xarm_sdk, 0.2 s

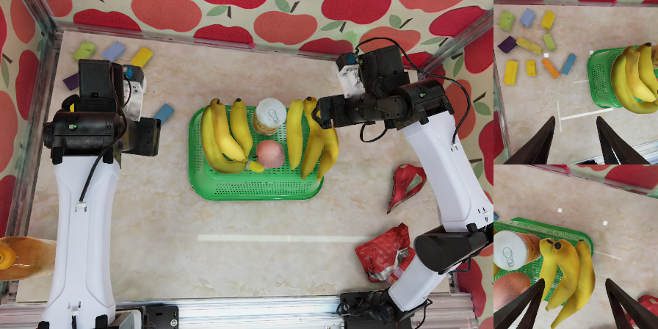R 453 -144 199, 33 14 -93, 22 -97 -7, 83. L 381 277 223, 36 -18 -91, -17 -98 13, 57. Camera 149 194 849, 26 -19 -95, -5 -98 19
right.set_servo_cartesian([452.6, -144.3, 198.5, -175.9, -20.4, 11.5])
right.set_gripper_position(790)
left.set_servo_cartesian([380.6, 276.6, 222.8, 171.8, -22.5, -6.5])
left.set_gripper_position(548)

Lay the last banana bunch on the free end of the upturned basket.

right.set_servo_cartesian([440.4, -150.9, 202.6, -176.8, -15.8, 12.1])
right.set_gripper_position(792)
left.set_gripper_position(538)
